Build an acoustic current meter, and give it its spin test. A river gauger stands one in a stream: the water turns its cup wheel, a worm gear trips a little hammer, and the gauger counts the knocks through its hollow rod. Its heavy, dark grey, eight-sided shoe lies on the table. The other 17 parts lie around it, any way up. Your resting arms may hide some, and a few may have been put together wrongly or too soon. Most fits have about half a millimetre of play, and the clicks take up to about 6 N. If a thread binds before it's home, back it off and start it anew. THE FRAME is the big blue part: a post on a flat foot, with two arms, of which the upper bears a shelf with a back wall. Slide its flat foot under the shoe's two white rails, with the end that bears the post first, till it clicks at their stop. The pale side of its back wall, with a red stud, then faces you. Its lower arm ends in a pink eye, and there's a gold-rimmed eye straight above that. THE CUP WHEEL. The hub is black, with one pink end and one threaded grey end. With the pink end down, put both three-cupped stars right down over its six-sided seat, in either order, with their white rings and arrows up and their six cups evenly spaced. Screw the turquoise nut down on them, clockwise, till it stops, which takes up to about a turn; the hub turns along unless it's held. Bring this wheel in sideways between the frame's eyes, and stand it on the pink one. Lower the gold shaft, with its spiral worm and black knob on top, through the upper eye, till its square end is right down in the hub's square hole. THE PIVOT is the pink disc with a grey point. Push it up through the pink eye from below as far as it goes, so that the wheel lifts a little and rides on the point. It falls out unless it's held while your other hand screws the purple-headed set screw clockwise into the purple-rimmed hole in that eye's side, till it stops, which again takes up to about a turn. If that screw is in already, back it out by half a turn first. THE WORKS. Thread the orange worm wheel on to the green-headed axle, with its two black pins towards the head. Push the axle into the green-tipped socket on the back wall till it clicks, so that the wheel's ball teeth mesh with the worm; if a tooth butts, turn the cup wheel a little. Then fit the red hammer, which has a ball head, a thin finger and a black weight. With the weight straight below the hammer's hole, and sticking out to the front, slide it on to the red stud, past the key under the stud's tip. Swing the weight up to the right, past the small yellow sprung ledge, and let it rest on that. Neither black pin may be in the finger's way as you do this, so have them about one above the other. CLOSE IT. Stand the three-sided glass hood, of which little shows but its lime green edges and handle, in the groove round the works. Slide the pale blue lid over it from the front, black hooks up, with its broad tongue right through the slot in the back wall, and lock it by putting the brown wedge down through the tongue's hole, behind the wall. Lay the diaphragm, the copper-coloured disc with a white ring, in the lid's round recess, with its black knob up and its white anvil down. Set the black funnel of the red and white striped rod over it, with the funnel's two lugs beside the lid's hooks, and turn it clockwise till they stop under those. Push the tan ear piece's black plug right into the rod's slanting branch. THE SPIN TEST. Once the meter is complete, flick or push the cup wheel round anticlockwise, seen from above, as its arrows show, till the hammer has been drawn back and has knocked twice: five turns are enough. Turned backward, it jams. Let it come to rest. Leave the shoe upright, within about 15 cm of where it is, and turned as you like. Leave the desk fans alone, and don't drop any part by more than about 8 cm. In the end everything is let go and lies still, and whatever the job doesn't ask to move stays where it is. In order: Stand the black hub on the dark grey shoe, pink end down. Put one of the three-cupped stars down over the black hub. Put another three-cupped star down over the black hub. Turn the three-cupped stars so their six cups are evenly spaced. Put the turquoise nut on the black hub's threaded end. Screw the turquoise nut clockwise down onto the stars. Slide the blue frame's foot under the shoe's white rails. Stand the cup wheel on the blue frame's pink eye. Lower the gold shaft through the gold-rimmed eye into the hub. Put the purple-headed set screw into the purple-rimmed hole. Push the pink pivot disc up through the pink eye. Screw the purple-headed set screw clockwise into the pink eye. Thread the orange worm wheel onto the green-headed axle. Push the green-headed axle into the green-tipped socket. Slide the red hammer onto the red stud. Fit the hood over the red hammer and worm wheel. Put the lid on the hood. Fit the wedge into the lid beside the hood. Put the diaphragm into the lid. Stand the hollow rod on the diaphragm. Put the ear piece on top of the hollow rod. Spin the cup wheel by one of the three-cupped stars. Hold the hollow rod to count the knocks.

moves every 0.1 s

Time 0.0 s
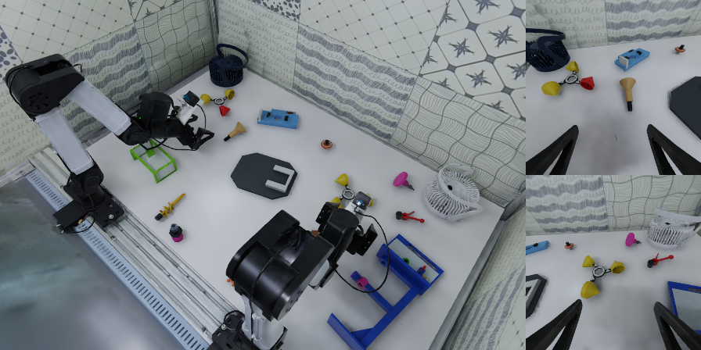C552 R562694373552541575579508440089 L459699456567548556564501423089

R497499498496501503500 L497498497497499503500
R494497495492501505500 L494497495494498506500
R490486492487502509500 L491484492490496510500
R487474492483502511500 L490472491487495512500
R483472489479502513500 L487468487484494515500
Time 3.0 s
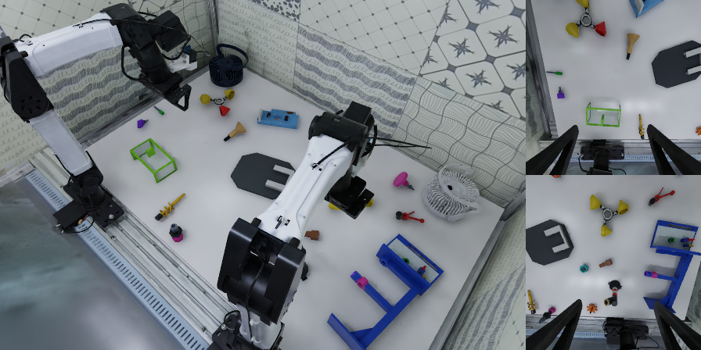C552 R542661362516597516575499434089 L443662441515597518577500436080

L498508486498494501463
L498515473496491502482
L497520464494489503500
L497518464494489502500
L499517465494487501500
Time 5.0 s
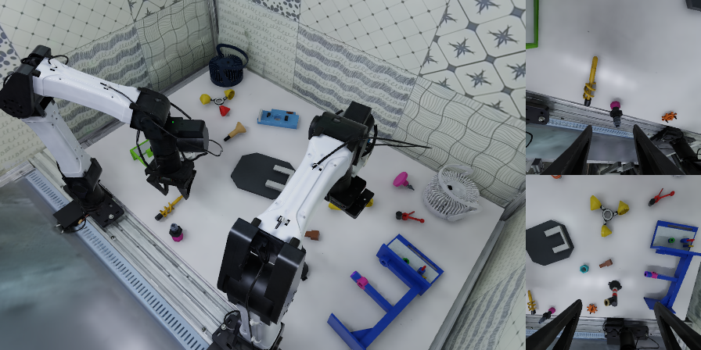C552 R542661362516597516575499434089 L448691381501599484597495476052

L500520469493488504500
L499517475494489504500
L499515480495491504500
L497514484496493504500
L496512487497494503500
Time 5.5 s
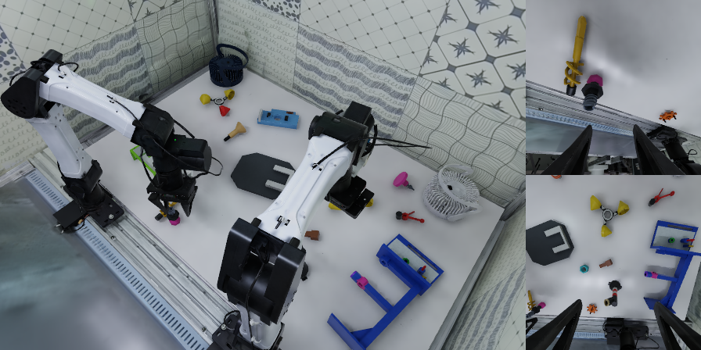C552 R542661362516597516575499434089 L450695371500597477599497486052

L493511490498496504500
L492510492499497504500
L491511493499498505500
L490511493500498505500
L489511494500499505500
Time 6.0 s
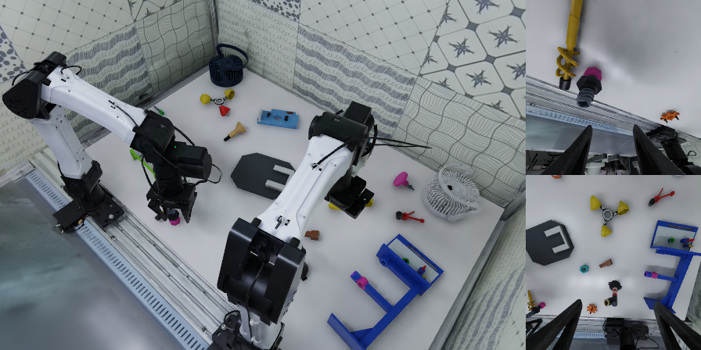C552 R542661362516597516575499434089 L449697367499597476599498489052

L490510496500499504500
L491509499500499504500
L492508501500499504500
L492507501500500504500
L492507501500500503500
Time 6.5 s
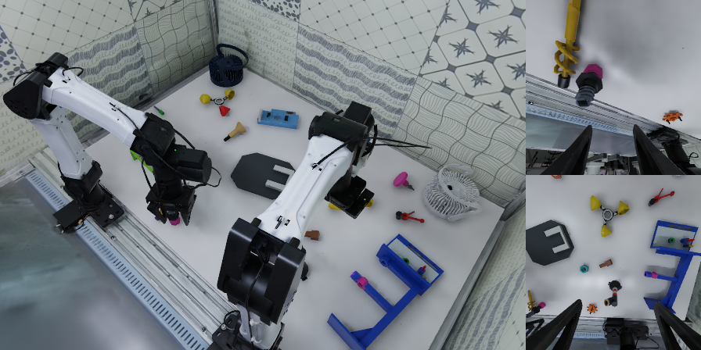C552 R542661362516597516575499434089 L449698366498597475599499489052

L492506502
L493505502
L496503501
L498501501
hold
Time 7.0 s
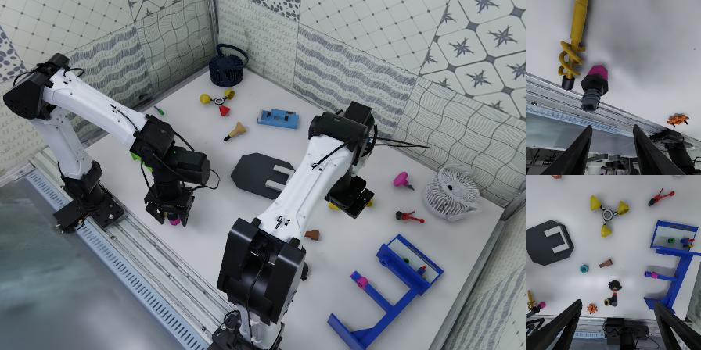C552 R542661362516597516575499434089 L447699366496597475599501489052

hold
hold
hold
L497492504500500501484
L495484508501501502484
L495476514501501501491
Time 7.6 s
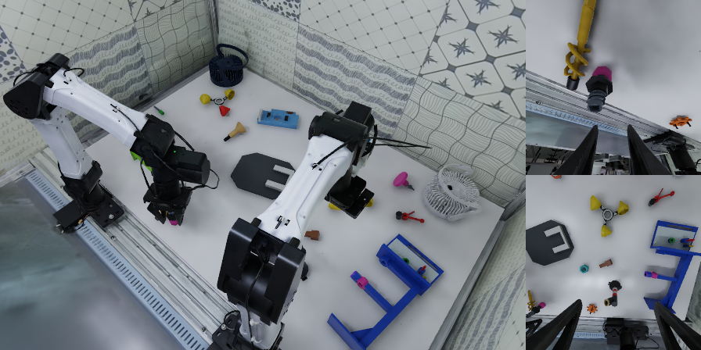C552 R542661362516597516575499434089 L446698367494597476599504490037

L497468519
L496474522
L493484521501502498500
L490493518502503499500
L491497514502503499500
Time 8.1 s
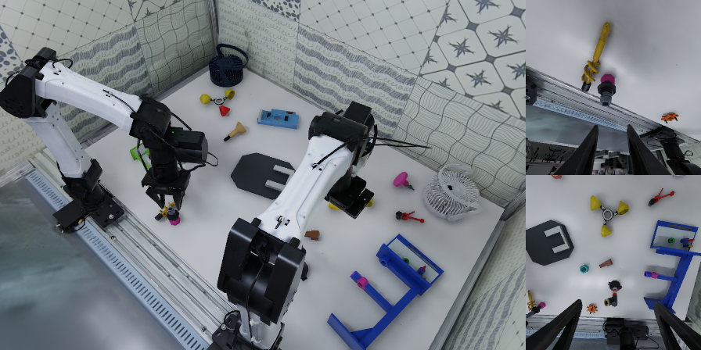C552 R542661362516597516575499434089 L445692374495597475600502491037

L491499513502503500500
L493499512
L495498509
L496499508501501499500
L497500509501500498500
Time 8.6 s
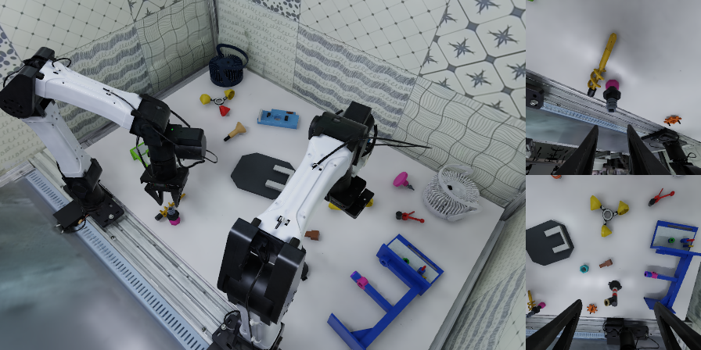C552 R542661362516597516575499434089 L443693377494597475599503490037

L497501510
L500499507501500497500
L502497504501501497500
L503496503501501496500
L503496503501501497500
L502496503501501497500
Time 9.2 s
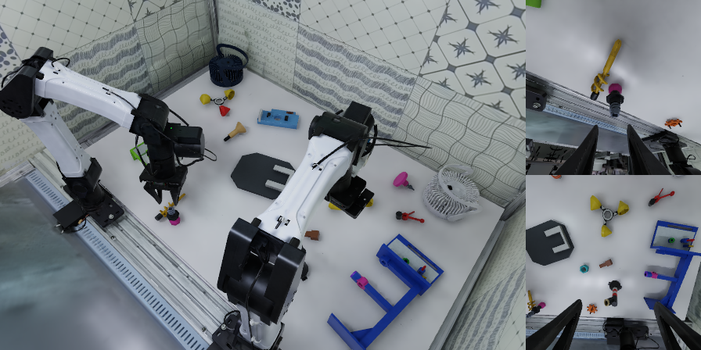C552 R542661362516597516575499434089 L443694379494597475600503491037

L502497503501500497500
L502497503
L501498502
hold
hold
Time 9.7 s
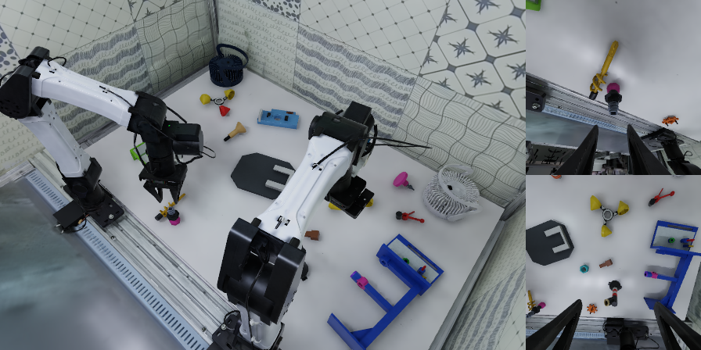C552 R542661362516597516575499434089 L443693379497597475600501491037

hold
L502506499
L504512497501501499500
L504517496
L504519496
L504518495
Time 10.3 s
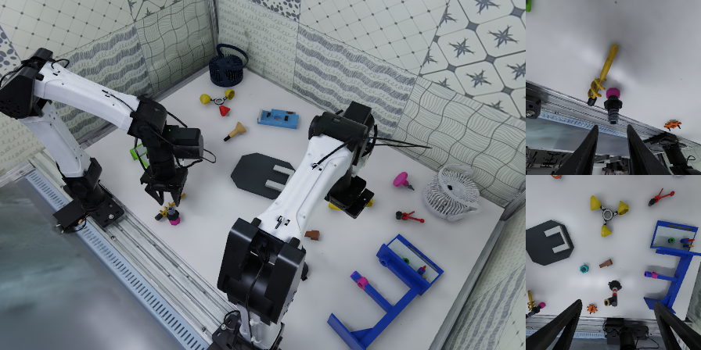C552 R542661362516597516575499434089 L443697379498597476600500491037

L503515495
L502513495
L501512495
L500513495
L500511495
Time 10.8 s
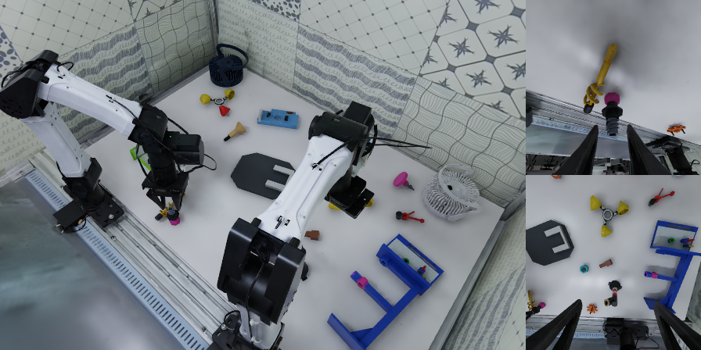C552 R542661362516597516575499434089 L443701379499597476599499490037

L499510496
L498508497500499503500
L498507497500499503500
L498506497
L499505497
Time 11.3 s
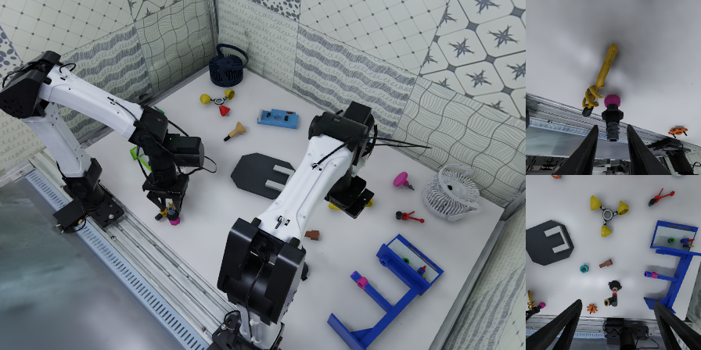C552 R542661362516597516575499434089 L443702379498597476599499490037

L498505497
L498504497
L498504497
L499504498
L499502499
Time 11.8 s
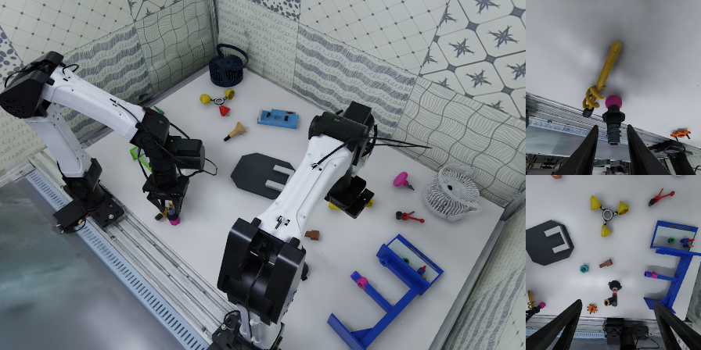C552 R542661362516597516575499434089 L443703378497597476600501490037

hold
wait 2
L500499499
L501498498
L501499498
L501499499
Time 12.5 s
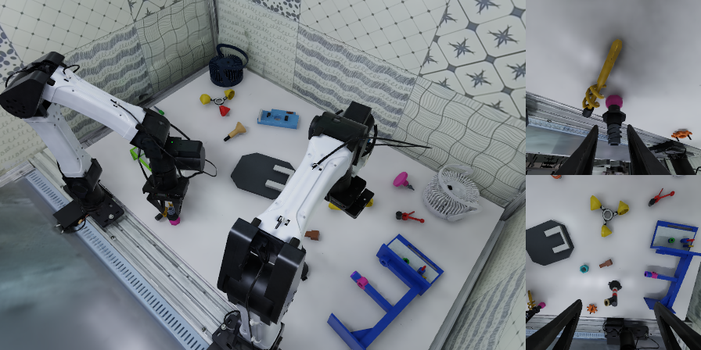C552 R542661362516597516575499434089 L443703378496597476600502490037

L502498499
L502499500
L502499500
L502498500
L502498500
L502499500
L502499500
L502499500
L502499500
L502499500
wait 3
L500500500500500500464
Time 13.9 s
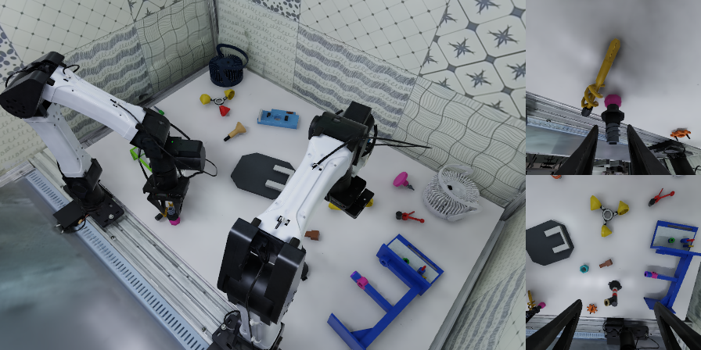C552 R542661362516597516575499434089 L443703377497597476600501491027

L500500500500500500464
L500500500500500500485
L500500500500500500484
L500500500500500500484
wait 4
L497495500
L494491500500500501490
L498481501
L501472502500499501490
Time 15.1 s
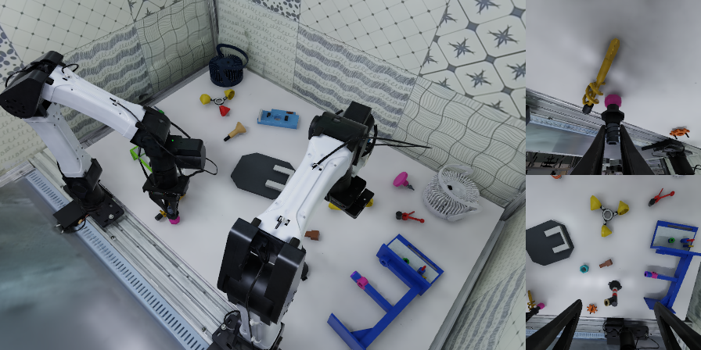C552 R542661362516597516575499434089 L444701377496597476600501491018

L515472504500497501490
L524477507500495502490
L524487507500495504490
L526495509500495505490
L527497509500495505490
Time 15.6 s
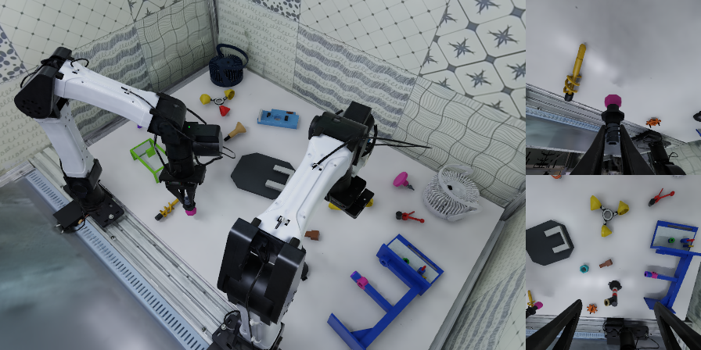C552 R542661362516597516575499434089 L457693379499597477600500495018

L533496509500494504490
L522498507500496503490
L521500508500496503490
L523502510500495504490
L533503512500494503490
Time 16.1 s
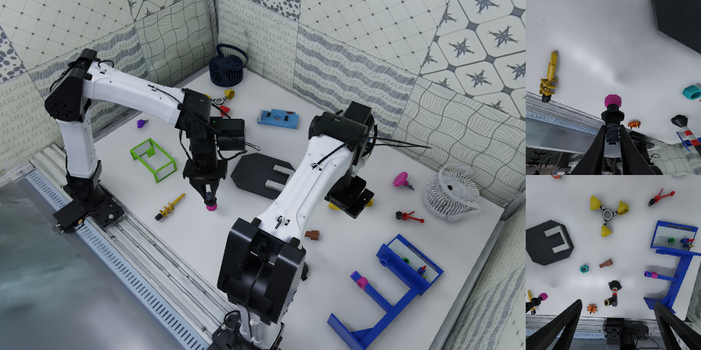C552 R542661362516597516575499434089 L471692382500597477600500500018

L534506513499494503490
L528507512499495503490
L521506511499495503490
L516505508499496503490
L511504506499497503490
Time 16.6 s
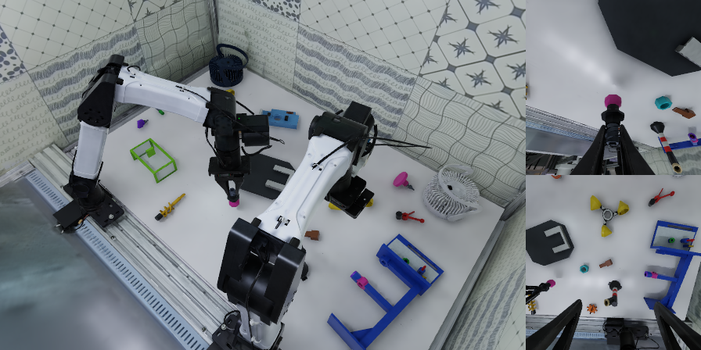C552 R542661362516597516575499434089 L485694387502597477600499505018

L505504504499498503490
L502504503499498503490
L502504503499498503490
L504504503499498502490
L505505503499498502490
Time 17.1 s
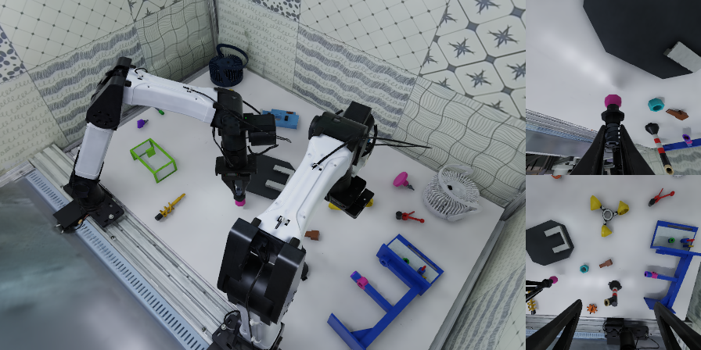C552 R542661362516597516575499434089 L488695387502597477600499507018

L504505503499498502490
L505505503
L504504503
L501504502
L498503502499499503490
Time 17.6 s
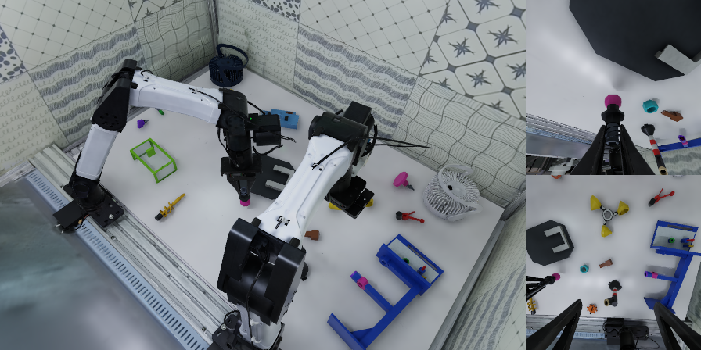C552 R542661362516597516575499434089 L491696388503597477600498507018

L496503501499499503490
L496503501499499503490
L496503501
L496503501
L496503501
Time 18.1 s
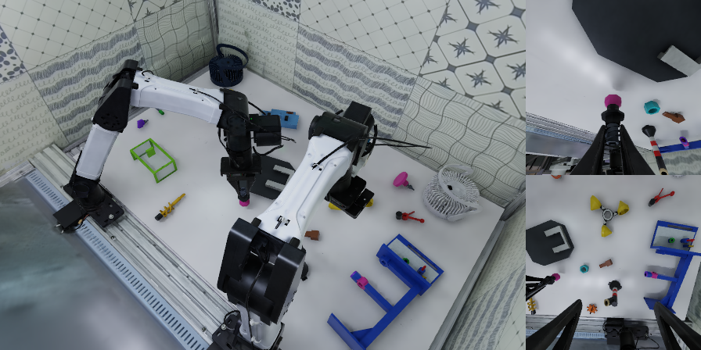C552 R542661362516597516575499434089 L491696388502597477600500508018

L497502501
hold
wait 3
L502504499499500499490
L504507499499501498490
L504512499
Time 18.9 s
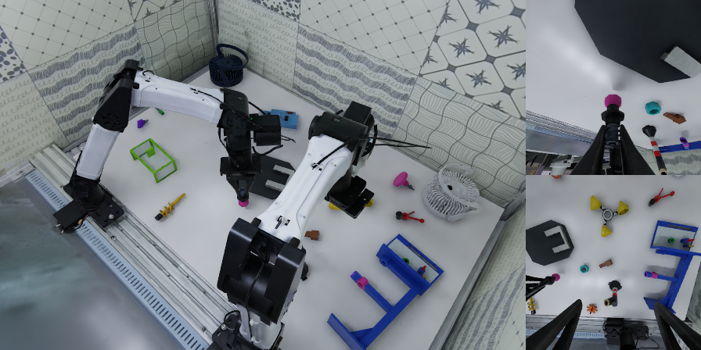C552 R542661362516597516575499434089 L490697388501597476600501508018

L503515499
L503516499499502499490
L503512500
L503511500
L501511500
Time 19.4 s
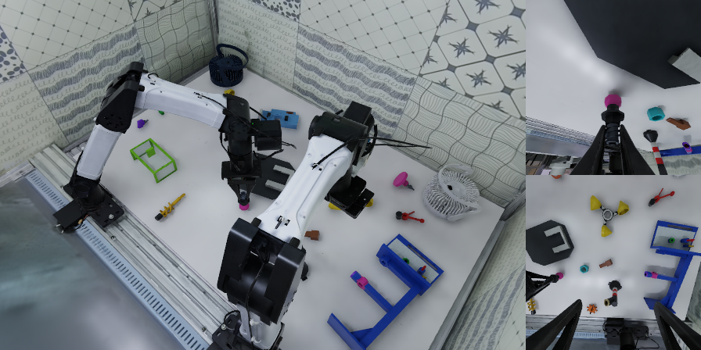C552 R542661362516597516575499434089 L491701388501597475600501508018

L501510500
L500508500500501500490
L499505501501501501490
L499504501
L500503501
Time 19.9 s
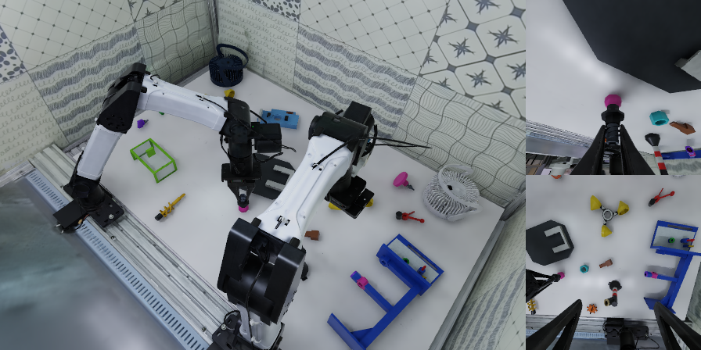C552 R542661362516597516575499434089 L490703388500597475600502508018

L501502501
L501501501
L501501501
L501501501
L501501501
hold
L501501501500501499514
L501501501500501499511
L501500500500501499509
hold
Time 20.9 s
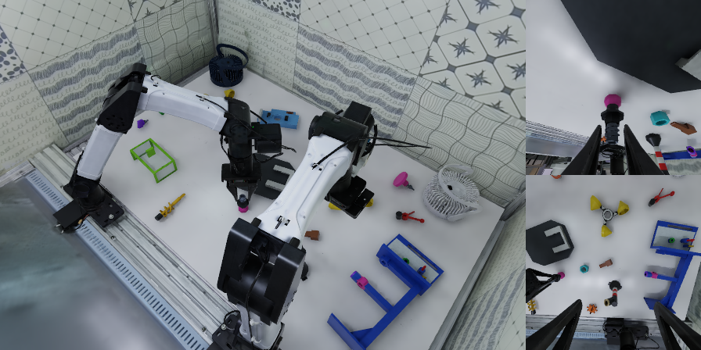C552 R542661362516597516575499434089 L490703388500597475600502507028

hold
hold
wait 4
R505505508501502499465 L497497501
R510510516502505498465 L495494502500500502500
R515520526503508498482 L495489503
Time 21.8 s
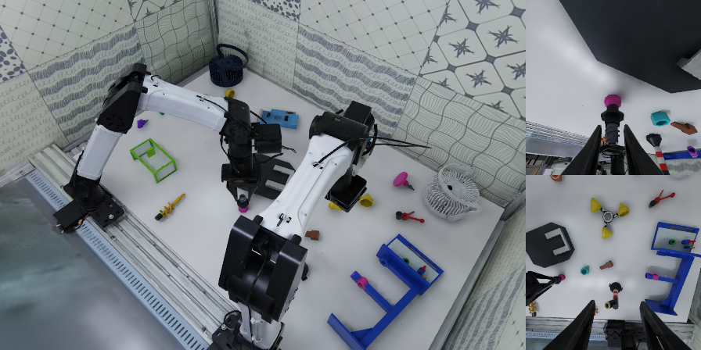C552 R543663364516597517574499433054 L490703388499597475600503507028

R518527531503511497500 L496484504
R518527529502511497500 L498482504
R518528528502512497500 L499477505
R520529529502513497500 L499473505
R519527527502512497500 L499472506
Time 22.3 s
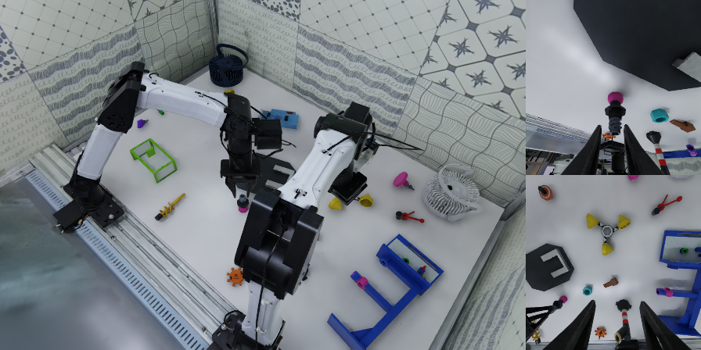C552 R549673375519597516566500425054 L489700389498597475600504507028

R519528529502512497500 L501474505
R520527530503513497500 L501477504500499497500
R520523530503512496500 L502480503
R521523531503513496500 L501483502
R521524531503513496500 L501484502
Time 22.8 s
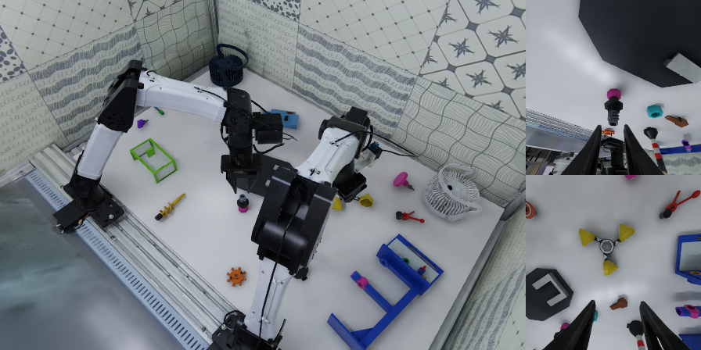C552 R554686386521597513556499417054 L490697390498597475600504507028

R519522529503512496500 L501484502
R518522525502511497500 L501485502
R516518521501509497500 L501485502
R514515519501508497500 L501485502
R512512515501507497500 L501485502
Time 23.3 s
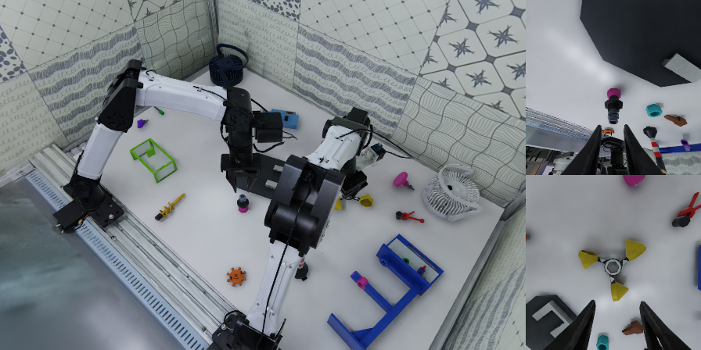C552 R559694395522597512548500412054 L490696390498597475600504508028

R510511512500506497500 L501487501
R509509509500506497500 L501492500
R509508508500505497500 L500498500
R508508506499504498500
R508509506499503498500 L500503500
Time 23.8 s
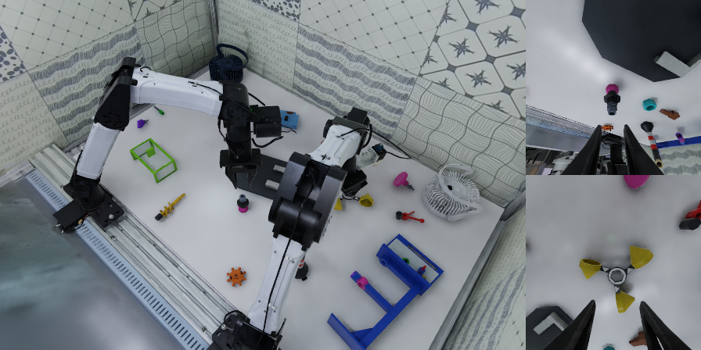C552 R561697398523596512544501410054 L490692390501597475600501508028

R507510505499503498500 L500502500
R506509503498503498500 L500502500
R506506502499503498500 L500502500
R506504502499502498500 L500502500
R505503500 L500502500
